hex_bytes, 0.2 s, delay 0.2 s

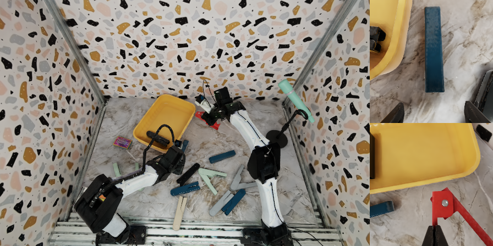R 92 828 616, -52 77 38, 60 1 80, 2. L -50 912 406, 20 80 57, 94 1 -35, 61. Camera 986, 0 82 57, 100 1 0

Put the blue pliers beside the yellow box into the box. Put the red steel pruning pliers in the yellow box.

800800800800800800FFF85480F8A48008008007C2
